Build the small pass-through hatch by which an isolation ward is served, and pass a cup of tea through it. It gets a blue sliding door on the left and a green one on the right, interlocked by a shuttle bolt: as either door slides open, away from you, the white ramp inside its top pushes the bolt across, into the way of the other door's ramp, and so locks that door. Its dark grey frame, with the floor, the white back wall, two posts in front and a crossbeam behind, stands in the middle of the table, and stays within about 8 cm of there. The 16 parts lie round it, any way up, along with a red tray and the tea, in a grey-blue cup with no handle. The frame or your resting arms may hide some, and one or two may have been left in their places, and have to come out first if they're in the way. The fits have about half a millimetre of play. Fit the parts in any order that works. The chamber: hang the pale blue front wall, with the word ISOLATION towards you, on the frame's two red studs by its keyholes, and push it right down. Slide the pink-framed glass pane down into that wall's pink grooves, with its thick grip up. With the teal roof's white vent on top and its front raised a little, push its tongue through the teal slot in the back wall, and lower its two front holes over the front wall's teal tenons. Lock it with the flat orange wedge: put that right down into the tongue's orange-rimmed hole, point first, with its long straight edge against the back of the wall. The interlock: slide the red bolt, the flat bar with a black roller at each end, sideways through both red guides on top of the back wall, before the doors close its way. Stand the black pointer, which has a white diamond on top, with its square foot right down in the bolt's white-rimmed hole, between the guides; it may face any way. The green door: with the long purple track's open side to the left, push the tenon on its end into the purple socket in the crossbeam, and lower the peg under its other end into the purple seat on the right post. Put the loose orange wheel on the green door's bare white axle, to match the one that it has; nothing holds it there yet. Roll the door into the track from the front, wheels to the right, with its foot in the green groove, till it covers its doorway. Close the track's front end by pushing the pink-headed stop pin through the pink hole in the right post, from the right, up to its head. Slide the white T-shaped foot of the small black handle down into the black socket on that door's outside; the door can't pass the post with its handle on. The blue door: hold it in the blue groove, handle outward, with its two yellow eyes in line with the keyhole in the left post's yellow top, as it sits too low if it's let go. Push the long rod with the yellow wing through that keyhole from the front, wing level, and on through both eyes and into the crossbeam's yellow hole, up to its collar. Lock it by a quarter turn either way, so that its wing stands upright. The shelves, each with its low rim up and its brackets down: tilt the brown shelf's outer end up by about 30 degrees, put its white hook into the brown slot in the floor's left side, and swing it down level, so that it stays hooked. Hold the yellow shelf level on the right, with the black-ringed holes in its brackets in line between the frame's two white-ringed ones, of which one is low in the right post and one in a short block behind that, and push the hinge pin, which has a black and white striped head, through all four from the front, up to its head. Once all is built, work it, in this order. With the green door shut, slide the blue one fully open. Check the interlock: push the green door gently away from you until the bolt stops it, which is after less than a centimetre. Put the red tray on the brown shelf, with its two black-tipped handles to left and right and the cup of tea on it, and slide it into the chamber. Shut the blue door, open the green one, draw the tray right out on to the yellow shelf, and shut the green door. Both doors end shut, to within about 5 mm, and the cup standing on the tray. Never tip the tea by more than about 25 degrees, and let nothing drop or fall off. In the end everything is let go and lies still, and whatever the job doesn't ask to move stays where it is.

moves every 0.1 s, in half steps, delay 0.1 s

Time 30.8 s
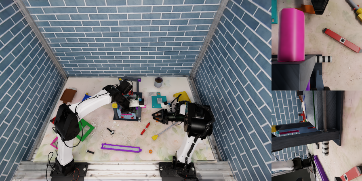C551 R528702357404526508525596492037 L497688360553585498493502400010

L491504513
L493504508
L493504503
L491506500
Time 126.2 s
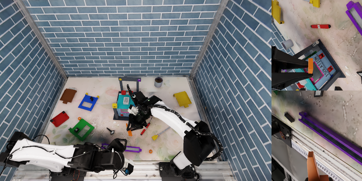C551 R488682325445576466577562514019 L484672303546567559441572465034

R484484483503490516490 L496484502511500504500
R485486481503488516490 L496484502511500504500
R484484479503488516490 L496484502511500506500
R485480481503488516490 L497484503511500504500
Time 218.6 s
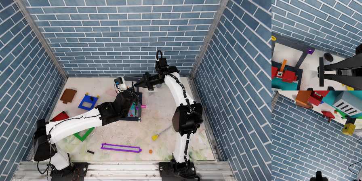C551 R499652382408539501515540410009 L493643369517525595589455496019

L508506527
L507508525
L510508526501502502500
L506508524
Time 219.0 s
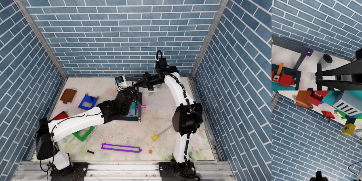C551 R499652382408539502515540410009 L494643372517525595589455496019

L505510522
L505508522
L506506524
L505506520
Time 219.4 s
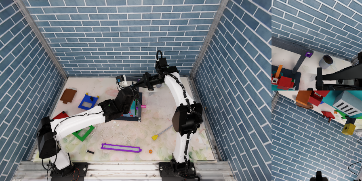C551 R499652382408539502515540410009 L494644374517525595589455496019

L504506514
L504506509
L502506510
L502506510
L502506510
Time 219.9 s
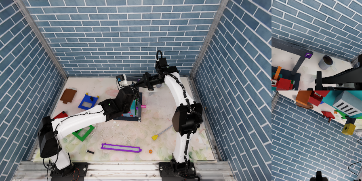C551 R499652382408539502515540410009 L494644375517525595589455496019

L501506508
L502504505
hold
hold
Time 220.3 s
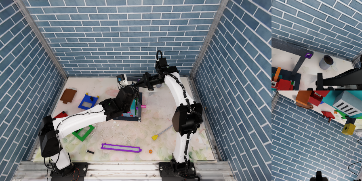C551 R499652382408539502515540410009 L495645376517525595590456495019

hold
hold
L500500500500498500481
L500500500500498500481
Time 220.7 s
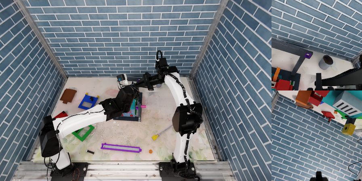C551 R500652382408539502515540410009 L495645376517525595590456496005

L500500500499500498494
L500500500499500498495
L500500500499500498495
L500500500499500498495
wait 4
R501502502500500500516
R501502502500500500516
R501500502500500500513
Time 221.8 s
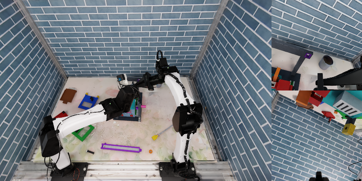C551 R500652382408539502515540410023 L495644376517525595589455496005

hold
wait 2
R513492499
R528486498
R551472497
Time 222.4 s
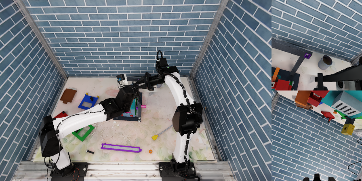C551 R502652382408540502515539409024 L495644376517525595589454496005

R573460496
R559464491
R543480478511490504500
R530496469520482504500
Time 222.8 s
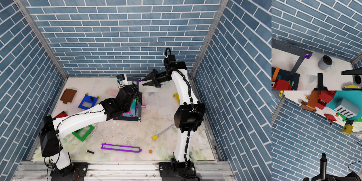C551 R512648383409541505514543411024 L495644376517525595589454496005

R522506470534476507500
R520514471541472508500
R517516475547472507500 L499506507497500508495
R512506477554472508500 L499510513495502513495
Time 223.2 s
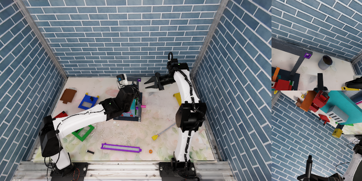C551 R515654381408540499524554420024 L495645376517525595589455496005

R507502481557472509500 L498516529487504524495
R505496487561474510500 L496522539482508532495
R503492492565474508500 L491526544473510538495
R502492495565474508500 L485534540469512543495
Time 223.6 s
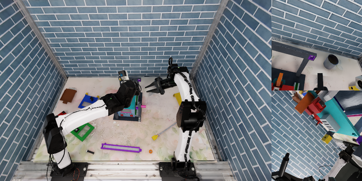C551 R516660380408539496533570436024 L494645383515533593594465497005

R501492497565476508500 L480536529467514543495
R500494500565476508500 L474538520464514542495
R497496503563476509500 L469540510464514541495
R494492505565476508500 L465538505465514538495
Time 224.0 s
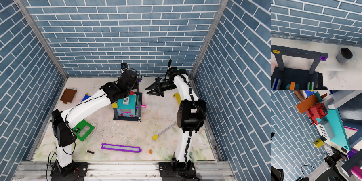C551 R516663380409540495539583461024 L491645390512548587598481497005

R491494509563476509500 L465542496467512533495
R492500510561476508500 L468544492469510529495
R489500514561476508500 L474546490473508523495
R490504516561478508500 L480546489476508520495
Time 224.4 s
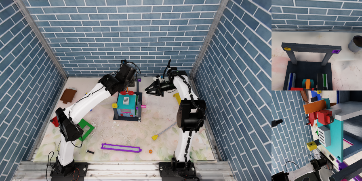C551 R516664382409541496541591490024 L486649392508560580600493495005

R488510517556478508500 L483548492481506515495
R486512517555478506500 L489546494483504512495
R483510521555478506500 L492546497489502509495
R480510520555478506500 L497550499490502507495
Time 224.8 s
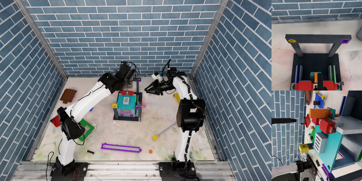C551 R514666385410543498541588522024 L483654391506567574600499493005

R482510519555478506500 L499550498492502506495
R482508519553478507500 L503536501
R482506519553478507500 L503524503
R481506517555478506500 L503516503
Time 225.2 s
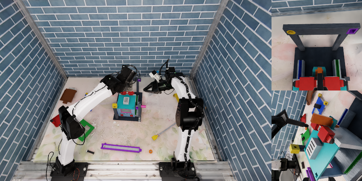C551 R513668388410543500539581544024 L483661391504570571600502492005

R482504515553478507500 L502512504
R483504512553478505500 L501506502
R486504508542480505500 L501500502505498496495
R489504505534484507500 L500496500506500495495
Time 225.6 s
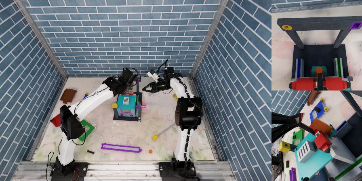C551 R511669390410544502535567566024 L483666391503571570600503492005

R492500501520488506500 L500492500506500495495
R491496500512492508500 L497496499506498495495
R492494497506494508500 L497482499508498494495
R492494497503496507500 L497476499507498492495
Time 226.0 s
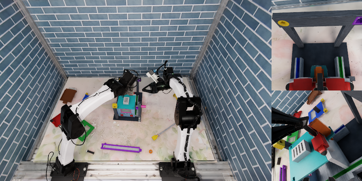C551 R511670390410544503532561572024 L483670391503571570600504492005

R492494497501496508500 L497470499507498492495
R494496496501498506500 L497470499507498492495
R497498497 L499470498507498492495
L499470498508498494495
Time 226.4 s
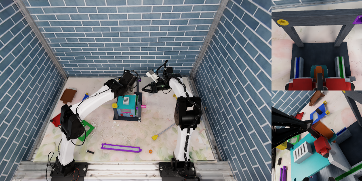C551 R510670390409542502530561573024 L483670391503571570600503492005

L499470498506498495495
L497478499505500496495
L500488500
hold
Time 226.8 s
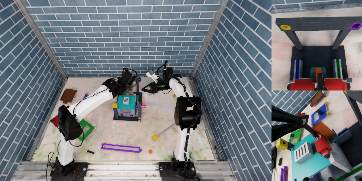C551 R510669390409541502529561573024 L483665391506569573600500492005

L499508498
L497510499
L497508499
L497508499
L499508498
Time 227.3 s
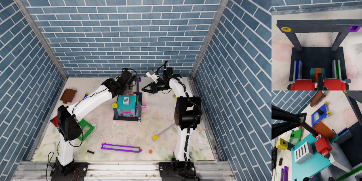C551 R510669390409541502529562573024 L483665391506568573600500492005

L497508499
L497508499
L499508498
L500508500
L500506500
L500506500
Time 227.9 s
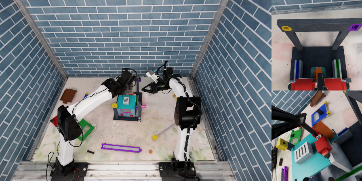C551 R510669390409541502529562573024 L483665391506569572600500492005

L501506502
L501504502
L500504500500498500495
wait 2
L500504500
L500508500
L500510500
L500512500
L503508503
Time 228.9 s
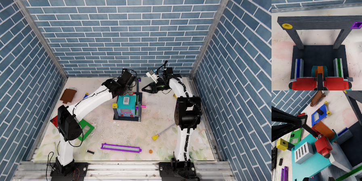C551 R510669390409541502529562573024 L483667390504570571600501493005

L504504505
L503504503
L503504503
hold
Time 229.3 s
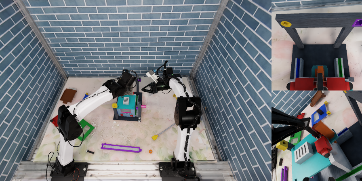C551 R510669390409541502529562573024 L483669391504570571600502493005

L503496501
L503492501
L503492501
L503492501
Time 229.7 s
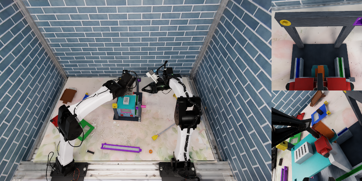C551 R510669390409541502529562573024 L483669391504570571600502493005

L503492501
L503492501
L502492499
L502492499
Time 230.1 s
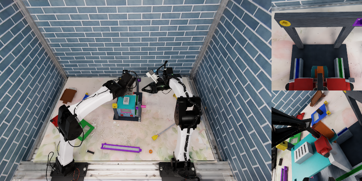C551 R510669390409541502529562573024 L483669391504570572600501493005

L502492499
L500492500
L500492500
L500492500
L500494500499502498495
L500498500
L500504500
L502508499
L502512499
L502508499
L502506499
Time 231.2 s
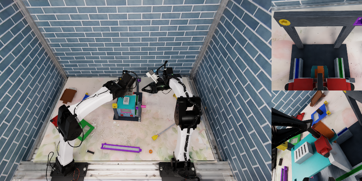C551 R510669390409541502529562573024 L483670391505569572600501493005

L503506501
L502506499
L502506499
L502506499
L502506499
L503506501
L503506501
L502506499
L502506499
L502506499
L503506501
L501506502498502501515
L500504500498502501515
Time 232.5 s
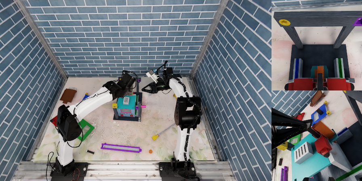C551 R510669390409541502529562573024 L483670391506569572600500492007

L500504500498500501512
L496504500
L496504500
L494504501
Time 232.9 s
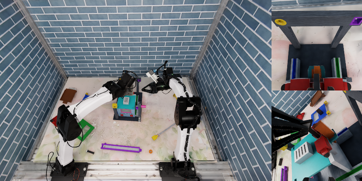C551 R510669390409541502529562573024 L484670391507570571600499491019

R512488497505504502500 L495494489
R526478495508508503500 L497484479
R544456485517514503500 L496470467
R561434484525518506500 L495454460
R554436484525518506500 L496446462
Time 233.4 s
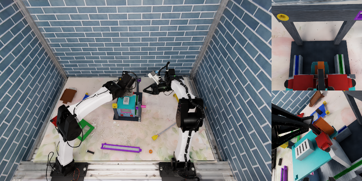C551 R515667387409541508533559573024 L482672389504572569600502492019

R551436481527516507500 L493428461505504498500
R548444474528516509500 L487418462505508498500
R545450473526516508500 L484418465505508498500
R549444467530516508500 L475424483504520500500
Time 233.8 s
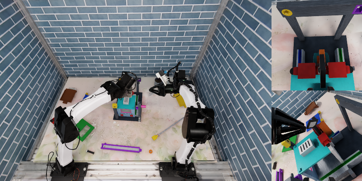C551 R524660381410538523541551576024 L481666384505572569599503490019

R549440463535516509500 L467436500503530503500
R543450463530514508500 L468448508502532504500
R540454458531514506500 L464460516502536504532
R539458451535514504500 L473470514501542506532
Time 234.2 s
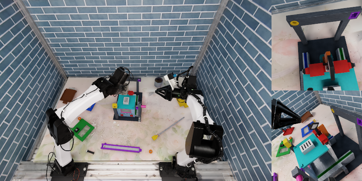C551 R532653373413532537548540578024 L475659386512572568598505478034

R533468457530512504500 L487476506502540504516
R531470451534514502500 L494476505503544503500
R530472445535514500500 L494474507503548503500
R525480454529512500500 L498472505504542500500
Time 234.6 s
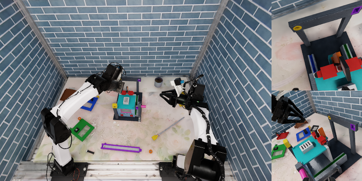C551 R538651362418526551557527578024 L470660390522575562591508459050

R523480448534512498500 L497472508506544499500
R520492443535514495500 L502472505508548499500
R516498453527512497500 L505472502507542497500
R512498453531510495500 L504476505507544497500
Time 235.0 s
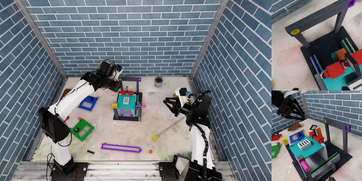C551 R541652353423520560563516576024 L468660392529576558583509445050

R512504453532512492500 L506478504507550497500
R512516455528512494500 L504484505507556497500
R508506464525508493500 L505490506507560497500
R504494485517502494500 L508500503505562496500
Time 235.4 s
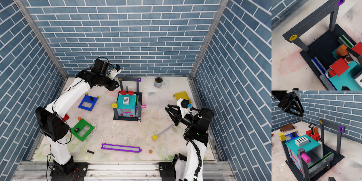C551 R542655344428514568569503573024 L465659394541575552570511429050

R503492497510502498500 L513512499502564495500
R503492503 L513520494501564493500
R504496505 L513522490500564489500
R505496506 L511518486500562485500
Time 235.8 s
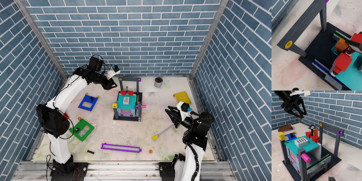C551 R542654343428512568569499573024 L463662396554575539549510413050

R504496505 L512516483500562480500
R504496505 L513516481498562477500
R503498503 L512516479498560472500
R503500503 L514518478496558467500
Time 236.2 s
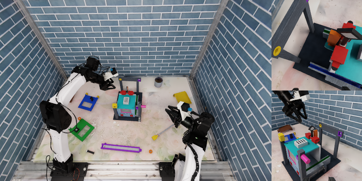C551 R542653344428511569569498572024 L461667397567570523526507404050

L513520475494556463500
L517518475493548461500
L519514474492540464500
L521506473493534466500
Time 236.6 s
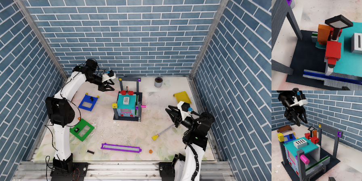C551 R542653344428511569569499572024 L461673396579561506506502400050

L521492478496524471500
L521490479496518476500
L523490483495514478500
L524496485494514481500
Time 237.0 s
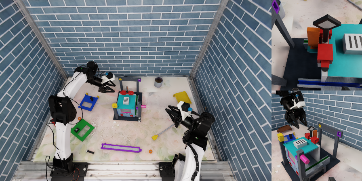C551 R542653344428511569569499572024 L462674395584555500497503400050

L525502487494512481500
L522500486493510484500
L520496486493508485500
L518496485492506488500
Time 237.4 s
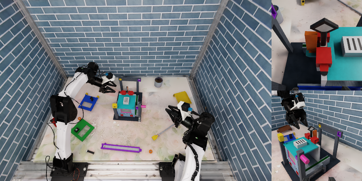C551 R542653344428511569569499572024 L463674395586552497495503400050

L516498486491506489500
L517500488491506491500
L517500488491506491500
L513498490494504492500
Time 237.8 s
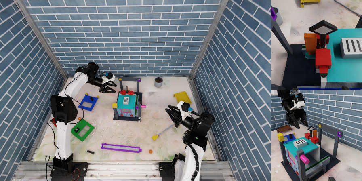C551 R542653344428511569569499572024 L464675395587550496494503400050

L507494492495502494500
L504492494
L502494495
L501496497
